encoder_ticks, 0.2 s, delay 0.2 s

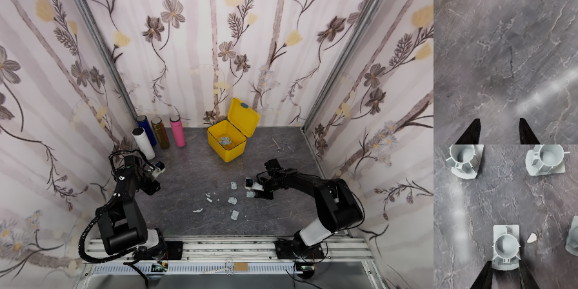R joints 16 93 46 -33 -24 -65, 252 -155 20, 4 44 -90, 100 -10 -1, 28. L joints 23 81 52 -49 17 54, 268 362 78, 28 -19 -94, -57 -82 0, 41. Camera -131 62 897, 63 -1 -77, -1 -100 1
2235,3102,2570,1678,1770,1306,28,2305,2973,2640,1487,2245,2661,41

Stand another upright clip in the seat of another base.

2235,3102,2570,1678,1770,1304,66,2305,2973,2640,1487,2245,2661,41
